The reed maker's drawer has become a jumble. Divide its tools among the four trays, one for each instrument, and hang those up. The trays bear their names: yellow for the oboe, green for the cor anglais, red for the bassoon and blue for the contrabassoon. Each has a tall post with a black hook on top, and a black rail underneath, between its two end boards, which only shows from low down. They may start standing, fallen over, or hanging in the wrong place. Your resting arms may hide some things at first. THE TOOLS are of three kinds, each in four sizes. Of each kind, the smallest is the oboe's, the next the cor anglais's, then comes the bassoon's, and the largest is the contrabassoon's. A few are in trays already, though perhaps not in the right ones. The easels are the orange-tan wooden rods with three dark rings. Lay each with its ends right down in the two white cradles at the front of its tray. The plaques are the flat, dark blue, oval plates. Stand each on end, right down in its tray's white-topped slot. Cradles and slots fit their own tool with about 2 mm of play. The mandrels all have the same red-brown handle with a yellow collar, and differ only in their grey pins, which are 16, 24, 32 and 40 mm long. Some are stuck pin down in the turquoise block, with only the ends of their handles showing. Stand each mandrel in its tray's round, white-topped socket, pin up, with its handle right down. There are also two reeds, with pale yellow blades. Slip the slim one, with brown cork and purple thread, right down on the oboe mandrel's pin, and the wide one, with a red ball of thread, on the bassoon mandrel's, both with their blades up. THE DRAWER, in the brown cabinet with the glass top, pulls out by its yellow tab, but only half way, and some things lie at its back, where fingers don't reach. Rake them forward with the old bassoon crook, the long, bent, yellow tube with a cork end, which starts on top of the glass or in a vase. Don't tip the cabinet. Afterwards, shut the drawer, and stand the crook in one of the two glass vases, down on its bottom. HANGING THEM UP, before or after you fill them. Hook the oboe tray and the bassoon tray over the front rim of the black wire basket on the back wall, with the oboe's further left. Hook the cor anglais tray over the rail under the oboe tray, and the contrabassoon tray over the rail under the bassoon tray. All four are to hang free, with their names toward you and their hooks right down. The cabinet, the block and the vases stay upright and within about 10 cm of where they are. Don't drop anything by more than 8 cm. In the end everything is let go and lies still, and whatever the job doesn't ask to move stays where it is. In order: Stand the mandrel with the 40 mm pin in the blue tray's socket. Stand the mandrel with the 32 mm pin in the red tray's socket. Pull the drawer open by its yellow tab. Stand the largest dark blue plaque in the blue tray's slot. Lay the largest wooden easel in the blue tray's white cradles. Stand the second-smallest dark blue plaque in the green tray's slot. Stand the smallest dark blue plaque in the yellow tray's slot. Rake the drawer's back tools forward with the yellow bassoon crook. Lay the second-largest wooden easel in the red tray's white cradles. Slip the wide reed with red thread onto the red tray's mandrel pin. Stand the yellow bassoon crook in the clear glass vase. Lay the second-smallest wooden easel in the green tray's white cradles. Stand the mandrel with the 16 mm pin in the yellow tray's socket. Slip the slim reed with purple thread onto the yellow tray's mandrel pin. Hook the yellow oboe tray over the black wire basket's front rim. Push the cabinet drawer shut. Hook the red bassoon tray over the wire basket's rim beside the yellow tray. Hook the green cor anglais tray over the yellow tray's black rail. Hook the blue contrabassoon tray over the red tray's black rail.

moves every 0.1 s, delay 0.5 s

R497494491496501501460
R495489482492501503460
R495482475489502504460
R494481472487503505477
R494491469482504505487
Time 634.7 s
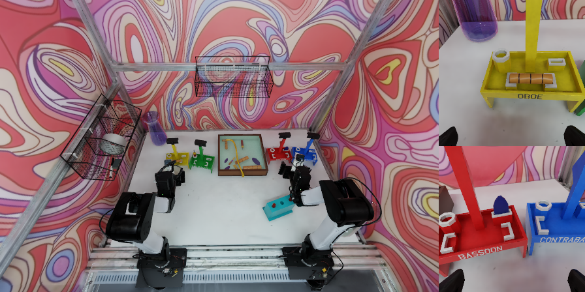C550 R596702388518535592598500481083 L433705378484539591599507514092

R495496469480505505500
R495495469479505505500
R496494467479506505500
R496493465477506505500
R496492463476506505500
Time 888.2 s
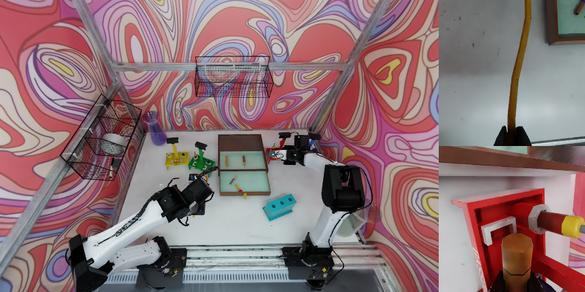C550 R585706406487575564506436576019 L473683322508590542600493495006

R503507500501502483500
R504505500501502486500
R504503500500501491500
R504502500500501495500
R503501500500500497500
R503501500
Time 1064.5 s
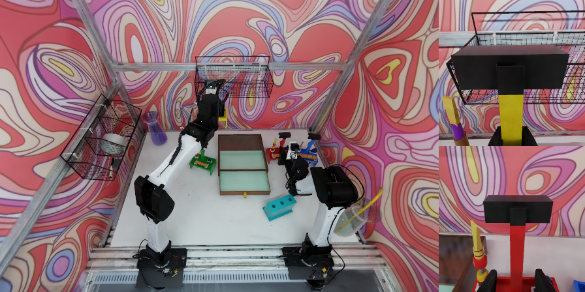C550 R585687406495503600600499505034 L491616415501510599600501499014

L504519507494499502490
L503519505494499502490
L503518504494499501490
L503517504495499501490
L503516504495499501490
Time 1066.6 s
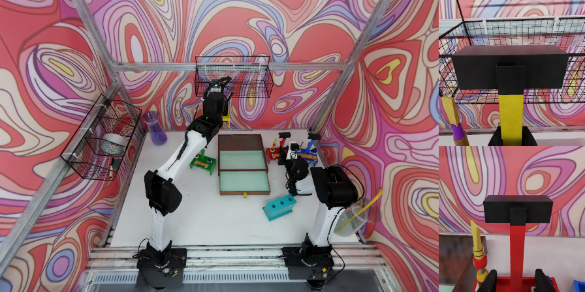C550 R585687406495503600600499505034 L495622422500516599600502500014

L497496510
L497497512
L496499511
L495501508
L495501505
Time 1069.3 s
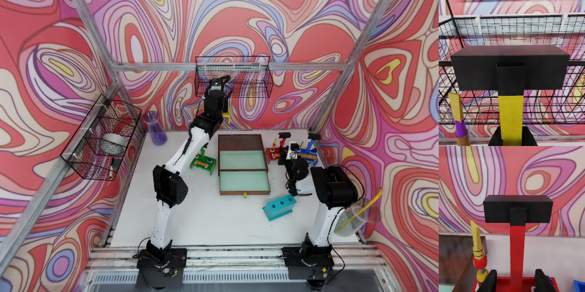C550 R585687406495503600600499505034 L494625429500514599600501500014

L498499496
L498499497
L499500497
L499500499
hold
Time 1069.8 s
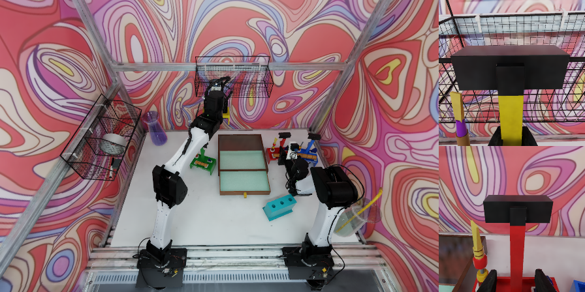C550 R585687406495503600600499505034 L494625429500514599600502499014

hold
hold
L500501501506500500490
L499502503512500500490
L499501503511500500490
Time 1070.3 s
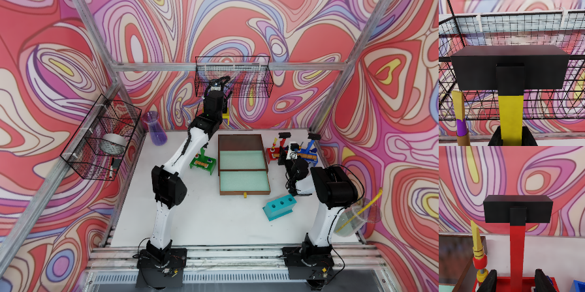C550 R585687406495503600600499505034 L494625428500515599600502499014

L501501506508500500490
L501501504504500501520
L500501503502499501520
L500501503502500501516
L500500503
L500501502
L500502502
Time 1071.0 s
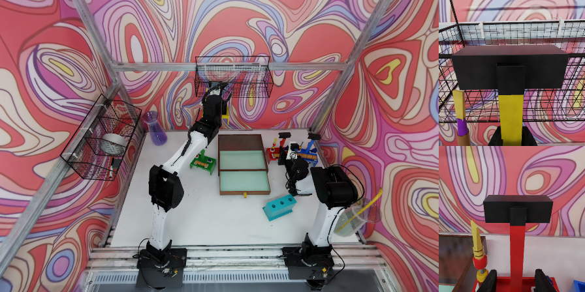C550 R585687406495503600600499505034 L493625428501506600600501498017

L501503494
L501501486
L501501480
L501493478
L503489479
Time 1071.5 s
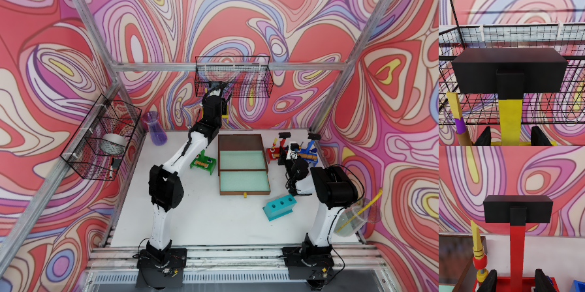C550 R585687406495503600600499505034 L494625429502504600600502498033

L506491482
L506496485
L506500488
L506501489
L506500488
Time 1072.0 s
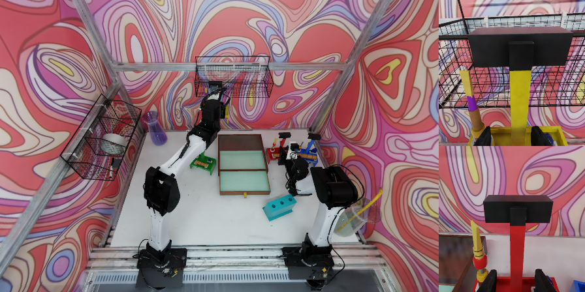C550 R585687406495503600600499505034 L492625423501505600600503499033

L505499488
L505498491
L505498494
L505499496
L505501497
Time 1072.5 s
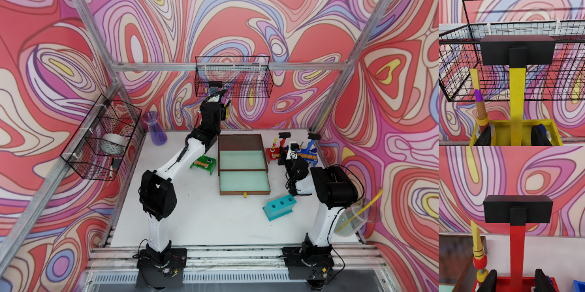C550 R585687406495503600600499505034 L492625419500505600600503499033

L505501497
L506501497
L505501497
L503501498
hold
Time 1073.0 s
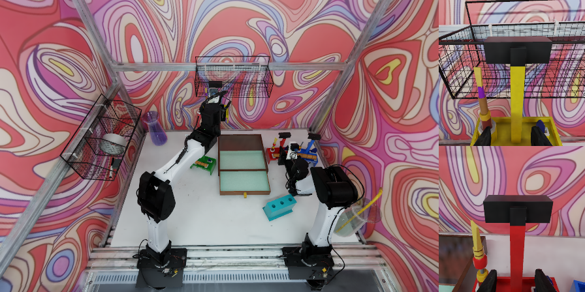C550 R585687406495503600600499505034 L492624418500504600600502500033

hold
hold
hold
hold
hold
hold
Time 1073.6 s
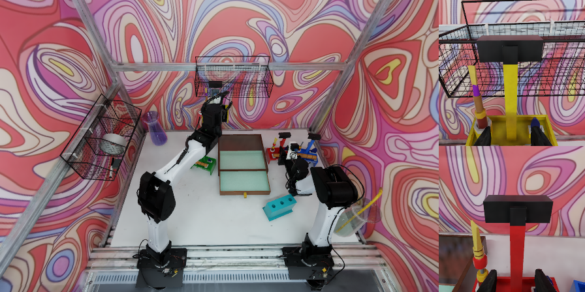C550 R585687406495503600600499505034 L493624417501504600600502499033

L506505487496500501500
L511509473493500501500
L517512462490501502500
L514509470492500501500
L512512472492499501500
L511520472490498501500
L514527467488498502500
L513522474490499501500
L511521474490498500500
L510523473490497500500
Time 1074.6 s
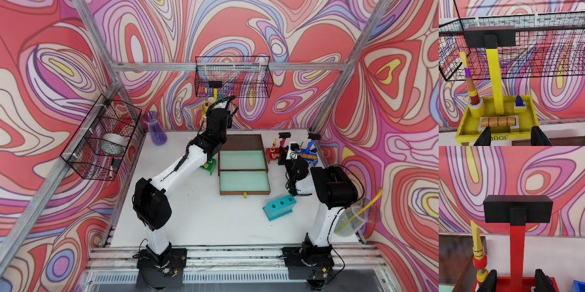C550 R585687406495503600600499505034 L499624405503510599600504496033

L513526468489497500500
L512522473491498501500
L510524474491497500500
L509527474490496500500
L511531470489496500500
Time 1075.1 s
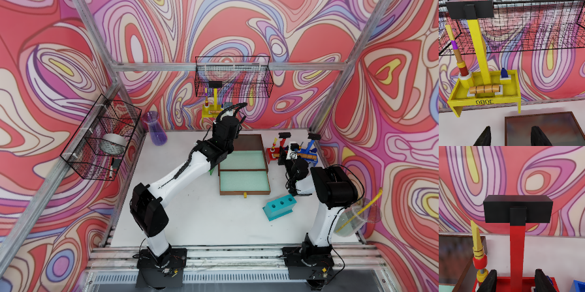C550 R585687406495503600600499505034 L505631393503521598600505496033

L510526475491497501500
L509528476491497500500
L508531477491496500500
L511536473490496500500
L510532478491497501500
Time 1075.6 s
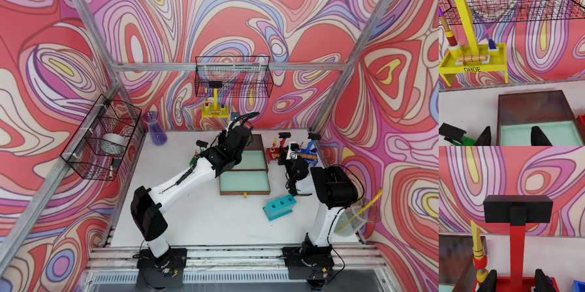C550 R585687406495503600600499505034 L513639380504533594600504494033

L509538480491496502500
L509544481490495503500
L512551478489496504500
L511547482490497505500
L508549483491496504500
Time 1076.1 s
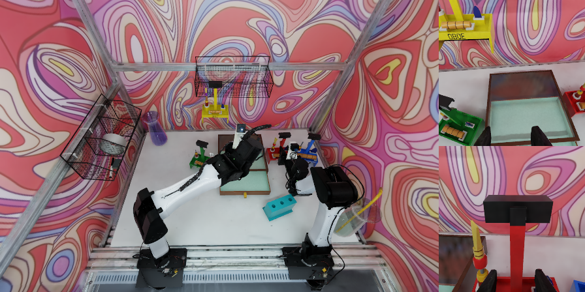C550 R585687406495503600600499505034 L518644370506540591600501493033

L507550484491496503500
L510555480491497503500
L509547485492497504500
L508546486492498504500
L507545488492498503500
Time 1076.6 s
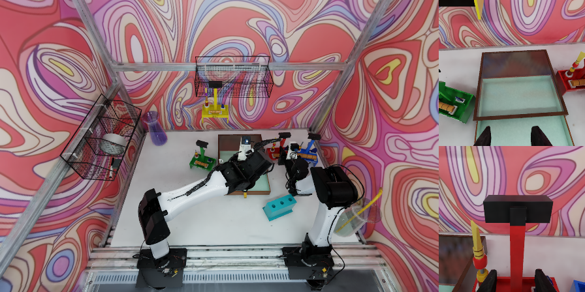C550 R585687406495503600600499505034 L522655361505549587600498495033

L507550486492498503500
L509553484491498503500
L508551486492499503500
L507546489493499502500
L505541491494499502500
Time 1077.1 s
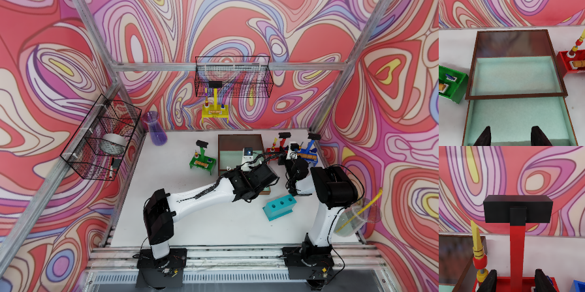C550 R585687406495503600600499505034 L524666355504554584600498497033

L506539492495498502500
L507539491495499502500
L506541491495499502500
L504541491495499502500
L504541492495499502500
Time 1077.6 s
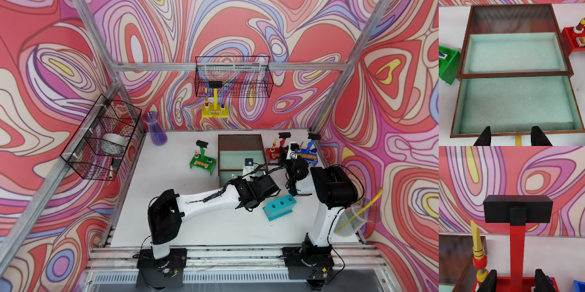C550 R585687406495503600600499505034 L526679350503560580600498497033

L504541493495499502500
L504541493495499503500
L503541493495499503500
L503541492495499503500
L502541492495499503500
